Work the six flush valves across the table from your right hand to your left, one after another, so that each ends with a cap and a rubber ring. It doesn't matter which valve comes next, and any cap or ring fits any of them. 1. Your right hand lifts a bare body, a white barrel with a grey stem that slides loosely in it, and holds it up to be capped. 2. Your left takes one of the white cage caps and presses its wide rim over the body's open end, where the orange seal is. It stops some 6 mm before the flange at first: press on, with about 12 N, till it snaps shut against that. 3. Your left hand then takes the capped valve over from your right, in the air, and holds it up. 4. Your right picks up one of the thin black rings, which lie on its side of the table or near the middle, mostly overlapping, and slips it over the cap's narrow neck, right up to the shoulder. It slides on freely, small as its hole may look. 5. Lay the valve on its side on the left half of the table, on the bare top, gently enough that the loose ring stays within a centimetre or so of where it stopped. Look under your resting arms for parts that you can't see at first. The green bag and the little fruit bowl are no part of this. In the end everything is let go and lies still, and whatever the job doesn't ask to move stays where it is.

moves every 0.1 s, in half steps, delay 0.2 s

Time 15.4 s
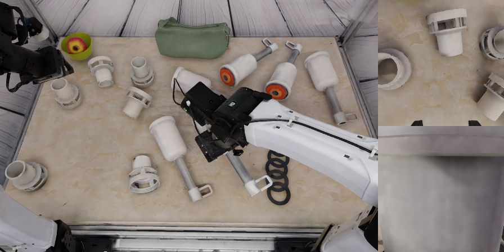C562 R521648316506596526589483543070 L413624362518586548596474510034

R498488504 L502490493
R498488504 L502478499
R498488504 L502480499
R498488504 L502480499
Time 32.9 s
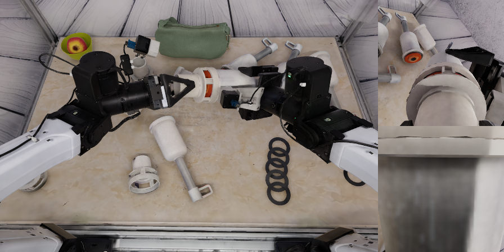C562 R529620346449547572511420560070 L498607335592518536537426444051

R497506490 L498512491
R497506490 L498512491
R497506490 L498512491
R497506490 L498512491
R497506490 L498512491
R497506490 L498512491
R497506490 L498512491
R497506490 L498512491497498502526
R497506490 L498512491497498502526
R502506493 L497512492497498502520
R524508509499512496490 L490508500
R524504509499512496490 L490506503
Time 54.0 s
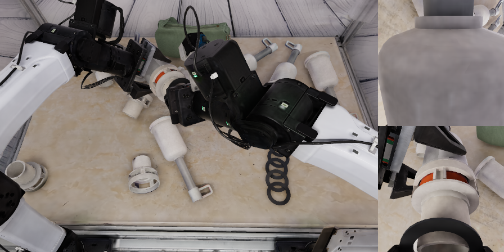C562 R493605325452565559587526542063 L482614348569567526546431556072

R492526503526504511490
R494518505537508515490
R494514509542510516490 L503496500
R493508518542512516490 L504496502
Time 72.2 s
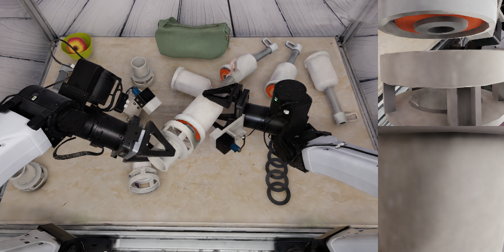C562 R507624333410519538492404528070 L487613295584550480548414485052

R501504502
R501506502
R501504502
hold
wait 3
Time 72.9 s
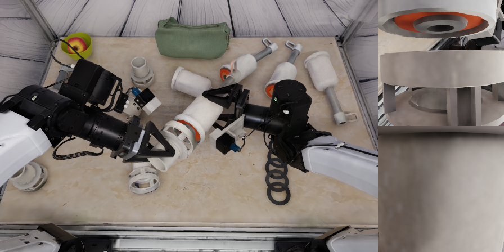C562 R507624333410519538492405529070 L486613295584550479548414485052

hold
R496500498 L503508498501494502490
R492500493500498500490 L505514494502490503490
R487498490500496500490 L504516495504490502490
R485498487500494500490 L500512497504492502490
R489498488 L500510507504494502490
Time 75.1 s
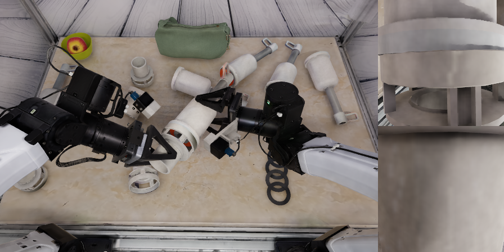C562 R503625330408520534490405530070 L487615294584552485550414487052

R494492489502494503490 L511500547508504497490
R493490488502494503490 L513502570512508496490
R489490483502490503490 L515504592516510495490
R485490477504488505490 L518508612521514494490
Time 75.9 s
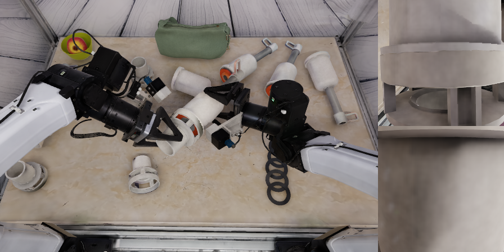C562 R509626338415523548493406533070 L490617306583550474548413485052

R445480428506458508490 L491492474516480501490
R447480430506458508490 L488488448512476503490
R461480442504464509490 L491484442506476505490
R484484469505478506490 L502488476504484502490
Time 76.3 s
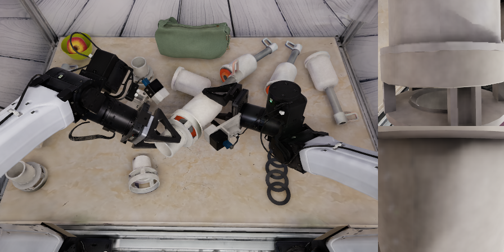C562 R506626335413523544491406532070 L488617302584550477547413485052

R499492488502490503490 L507496502503490500490
R504498499 L507500520500494500490
R507498502 L506502521
R504500502 L506504521
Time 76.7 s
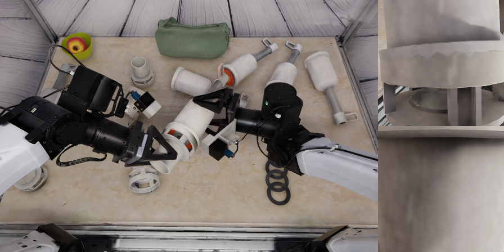C562 R501624329407519533491405530070 L487615294584552484550415487052

R504500502 L505504519
L505504516
L503502513
L501502512
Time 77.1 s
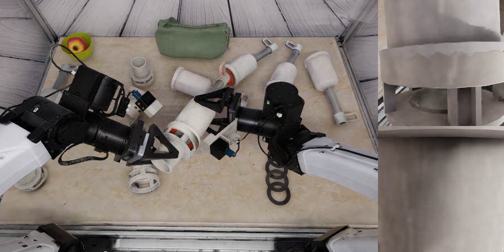C562 R502624329408519533491405529070 L488615295584551484550414487052

R496500495 L499500508
R496500495 L499500508
R496498495 L499500506
R496500495 L499500506
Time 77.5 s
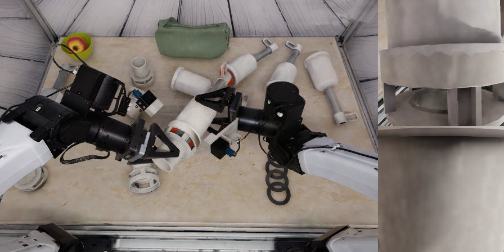C562 R503624330408519534491405529070 L488615295584551484550414487052

R495498494 L499500506
R496500495 L499500506
R496500495 L498498504
R495498494 L500500503
R495498494
R495498494 L500498503503500500525
R496498495 L501498502502500499525
R499500498 L500498500502500499519
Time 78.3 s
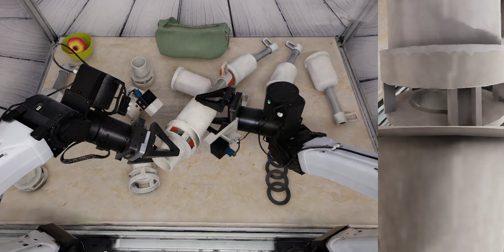C562 R502624330408519534491405529070 L488616296584552485550414487054

R511506514497506500490 L500498493
R510504513497506500490 L500500493
R510504513497506500490 L499500496
R510504513497506500490 L475492487497504502510
R508506511 L453484478492506503510
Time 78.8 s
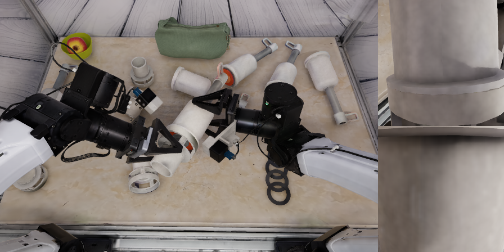C562 R501623328407519531490404528070 L489615297585551486550414487075

R508506514499508498490 L436470476488508501506
R509508516502510496490 L434462470486508501500
R508510517502510496490 L446462466483510498500
R508510517502510496490 L457466463481510495500
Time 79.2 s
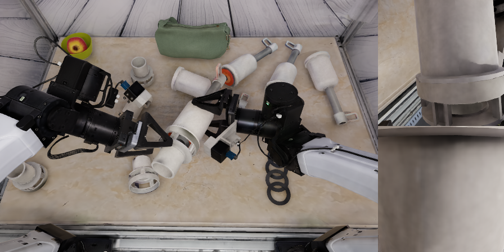C562 R500623327406518528491405529070 L482613300583554490552416483085

R508496501514500505490 L493482475469516486500
R510484487527488512490 L529494488457522477500
R514496479525484513490 L548504496453526475500
R512510476518480511490 L550502497455524477500
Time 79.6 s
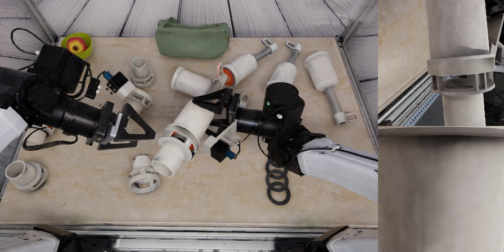C562 R501622327406516530492404527070 L475610303583554488552417483085

R505518481510484507490 L535484481467516480500
R500518487505490504490 L523470470477510483500
R498510491501494502490 L511466464479506486500
R499510496 L510468467480504487500
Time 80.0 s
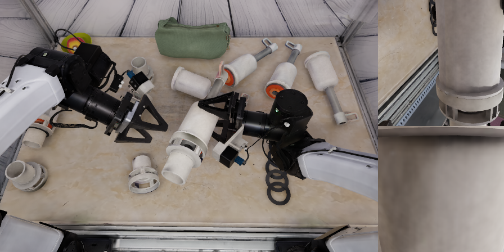C562 R503621325403508525497402518070 L481614308584548474547412489085

R500516497 L509472468479502489500
R500516497 L509476468478502491500
R500518500 L507478472481502492500
R500516500 L505482476484502495500
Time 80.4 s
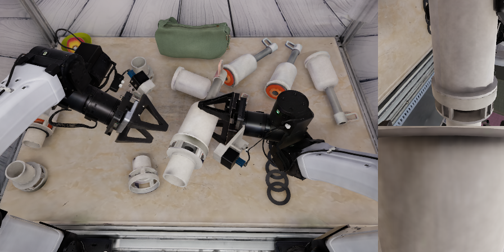C562 R503620324403506523498401515070 L481613307585545472544411489085

R501510502 L502488486488500497500
R500504500 L501494492492500499500
hold
hold
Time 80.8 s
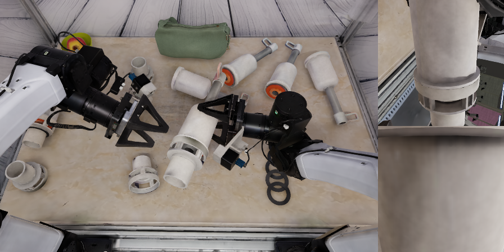C562 R503622324403507523497401517070 L482610304586541469541409495085

hold
L500504503
L500504503
L500504503
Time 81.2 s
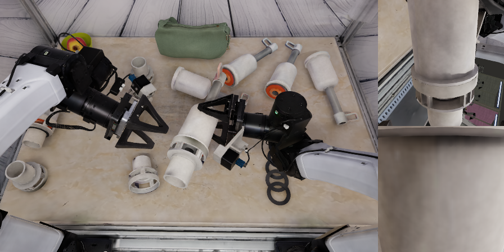C562 R503622324403507523497402517070 L482610303586540468541409496085

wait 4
L515508519503496500500
L531512537504494499500
L550520552504492499500
L563524563503490500500
L568522553504490499500
L571520544506490498500
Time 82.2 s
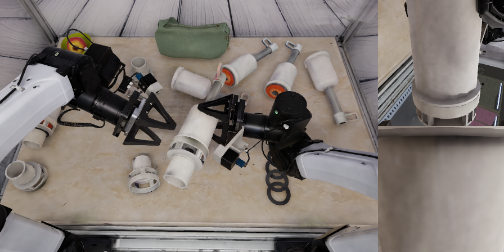C562 R503623324403507523497402517070 L487612307586540469541409497085

L568520526508492497500
L561528514504492499500
L545530503501494502500
L533526500502494503500
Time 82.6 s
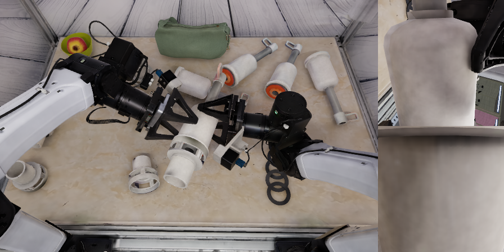C562 R503623324403507523497402518070 L498615310587539470540408496085

L516516501502496503500
L503514500501496504500
L497510502
L495510504
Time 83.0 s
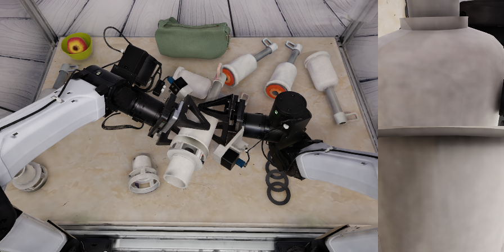C562 R503623324403507523497402518070 L503618309586540469541409498085

L495510504
L495510504
L495510504
L495510504
L497506502503498500469
L498500504504498499469
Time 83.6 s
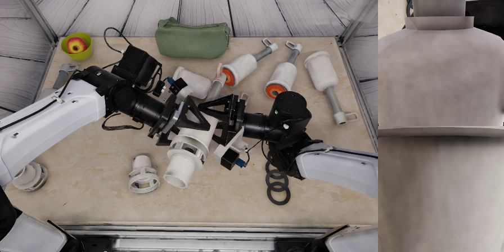C562 R503623324403507523497402518070 L503619309586540469542409499085

L500496503504498499482
L500496503504500499482
L500496503504500499482
L500496503
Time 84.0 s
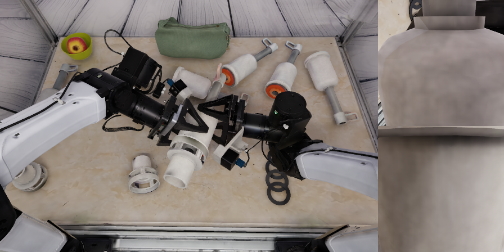C562 R503623324403508523496402518070 L503620309586540469542409499072

L500496503
L500496503
L501496502
hold
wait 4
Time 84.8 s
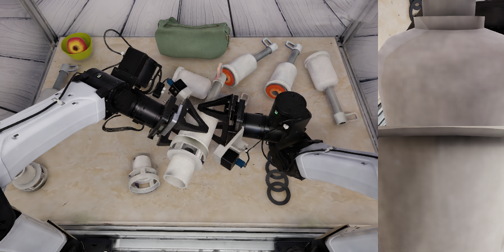C562 R503623324403507523497402518070 L503620309586541470542409499072

R501500502500500500516
R500500500500500500516
R500500500500500500514
L502490496
L502490496495502496490
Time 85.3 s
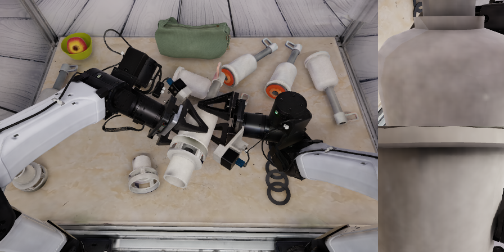C562 R503622324403507523497402517085 L503621309586543471544410496072

L502490496495502496490
R526500488500496500500 L504490495495502496490
R551496478500494500500 L502490493495502496490
R573496470500492500500 L501492494495502496490
R575498460499490498500 L499494496
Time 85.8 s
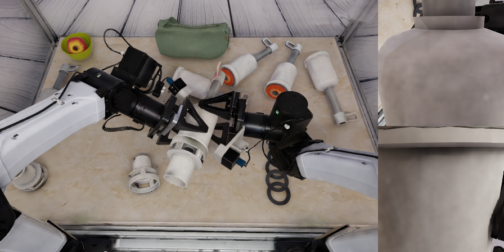C562 R505622324403507523497401517085 L503621309586543472544410496072

R565506460498490497500 L500496497
R555514463495490496500
R543524474477510500493 L486500528496480508490
R535532483461532502493 L472498556493462518490
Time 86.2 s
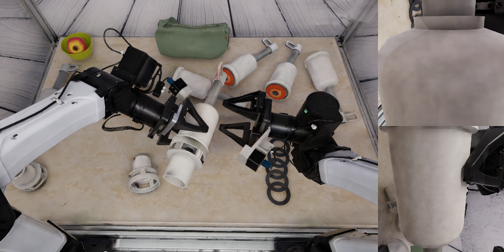C562 R517619323403505525498401515085 L503620309586541470542409497072

R540548480437556503495 L452496595489438528490
R552560483421574502500 L435496620489422536490
R560576477410580501500 L428494633486416538490
R565596473404584500500 L425494633483414538490
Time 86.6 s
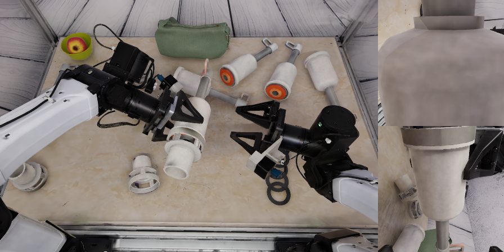C562 R524621319408509539503404529078 L499619315587546481548413511072

R569612472400586498500 L424498631479414536490
R573622467398588498500 L420508629472414536490
R579618465402588497500 L433508614476430528490
R583608464406590496500 L446510601483446521490
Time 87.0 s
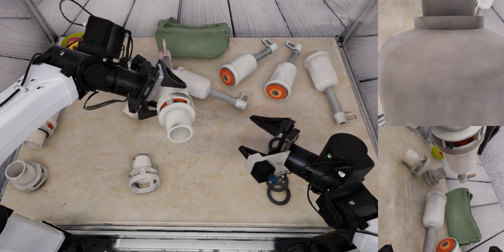C562 R531625313426523564523419555078 L490614333581557510551422536072

R583588464414590495500 L461518565489464516490
R581564464422590497500 L473522538493476513490
R577552459426588499500 L481524522496484511490
R574550456429586499500 L485524519498488511490
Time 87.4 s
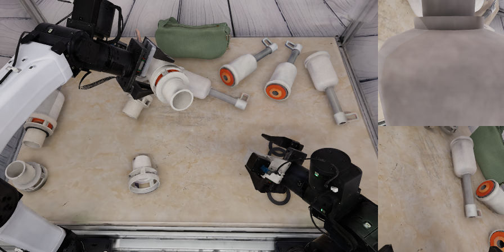C562 R539638307451552570547447571078 L484611345574563523545428553072

R569552452426584499500 L486522521500490510490
R564548446427582500500 L486522521500490510490
R558542444428580502500 L489518518502492509490
R552536440428578502500 L491512514502494506490
